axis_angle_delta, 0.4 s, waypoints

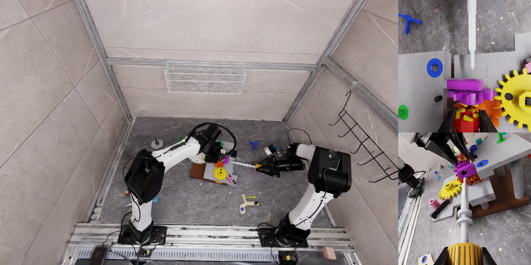R 284 -232 126, 5 95 -32, 88 -19 -44, 32. L 325 -38 146, 17 -53 -83, -92 21 -33, 26. Camera -119 83 849, 65 -1 -76, 1 -100 3

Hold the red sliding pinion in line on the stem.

right position: 0.2 0.1 0.2; rotation: 0.06 -0.97 -0.25 0.6; gripper: 2.0
left position: -0.1 -0.2 -0.7; rotation: -0.50 -0.84 -0.23 2.2; gripper: 1.4
